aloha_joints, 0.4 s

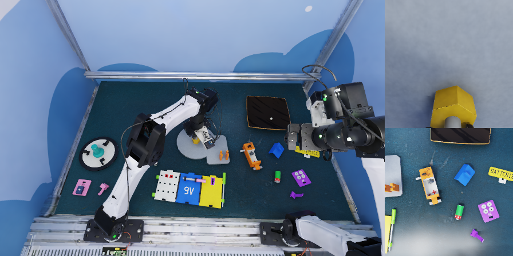R joints 14 63 93 -91 6 11, 201 -279 332, 49 0 -87, -1 -100 -1, 93. L joints -37 140 123 -72 -2 112, 390 23 45, 4 1 -100, -52 86 -1, 22. Camera -123 27 847, 57 2 -82, 2 -100 0
[-0.639, 2.448, 2.151, -1.249, -0.035, 1.960, 0.23, 0.236, 1.098, 1.622, -1.585, 0.097, 0.185, 0.99]

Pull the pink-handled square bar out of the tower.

[-0.640, 2.447, 2.159, -1.278, -0.010, 1.953, 0.29, 0.236, 1.098, 1.622, -1.585, 0.097, 0.185, 0.99]
